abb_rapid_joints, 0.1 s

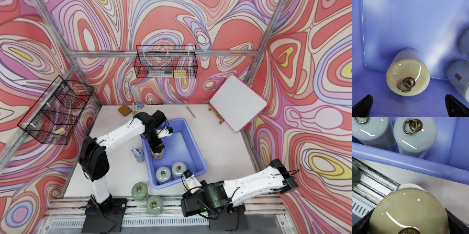R joints 102 56 42 -68 26 69, 39 -134 127, 40 22 -89, 51 -86 2, 80. L joints -40 108 95 -71 3 24, 287 56 141, 4 -9 -99, -89 -45 1, 93. Camera -125 -54 881, 64 -1 -77, -2 -100 -1
T_ROB_R: MoveAbsJ [102.4,56.3,42.5,-68.1,26.3,69.1], vmax, fine, tool0;
T_ROB_R: g_MoveTo 80.2;
T_ROB_L: MoveAbsJ [-40.2,108.3,94.8,-71.0,2.9,24.3], vmax, fine, tool0;
T_ROB_L: g_MoveTo 93.0;

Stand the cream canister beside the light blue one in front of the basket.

T_ROB_R: MoveAbsJ [102.7,56.8,36.2,-61.6,26.4,69.6], vmax, fine, tool0;
T_ROB_R: g_MoveTo 55.7;
T_ROB_L: MoveAbsJ [-39.9,107.8,89.6,-65.7,3.0,24.5], vmax, fine, tool0;
T_ROB_L: g_MoveTo 93.6;
